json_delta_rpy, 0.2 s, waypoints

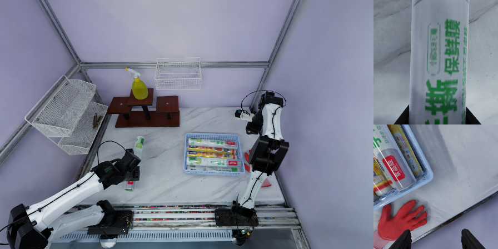R 408 -425 192, 20 6 -98, 85 -50 15, 55. L 191 206 115, 41 2 -91, 3 -100 -1, 47. Camera -119 -71 884, 63 0 -78, -1 -100 -1

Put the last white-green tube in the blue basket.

{"right": {"position": {"x": 3.5, "y": 9.6, "z": -7.4}, "rotation": {"roll": -0.1, "pitch": 1.0, "yaw": 2.7}, "grip": 0.29}, "left": {"position": {"x": 5.6, "y": -12.5, "z": 1.7}, "rotation": {"roll": -0.2, "pitch": 0.0, "yaw": -3.2}, "grip": 0.04}}
